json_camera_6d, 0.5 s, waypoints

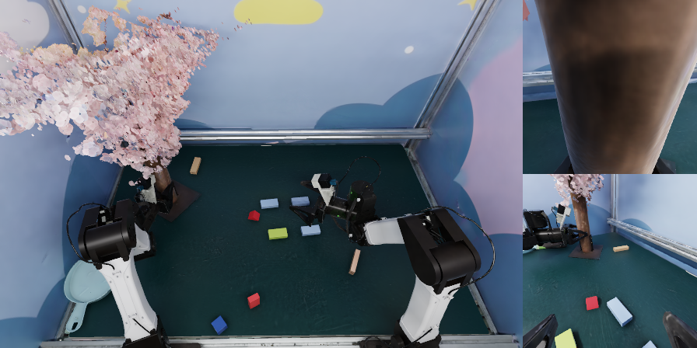R 116 66 891, -89 -26 36, 44 -68 59, 95. L -325 33 982, 22 -75 62, 98 17 -14, 51. Camera 876, 0 -63 -77
{"right": {"position": [0.116, 0.066, 0.891], "rotation": [-0.094, -0.685, -0.723, 0.436, -0.681, 0.588], "gripper": 0.095}, "left": {"position": [-0.325, 0.033, 0.982], "rotation": [0.004, -0.635, -0.772, 0.975, 0.173, -0.137], "gripper": 0.051}}

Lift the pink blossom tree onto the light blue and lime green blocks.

{"right": {"position": [0.045, 0.060, 0.895], "rotation": [-0.055, -0.671, -0.740, 0.317, -0.714, 0.624], "gripper": 0.096}, "left": {"position": [-0.256, 0.059, 0.962], "rotation": [0.006, -0.655, -0.755, 0.864, 0.383, -0.325], "gripper": 0.010}}
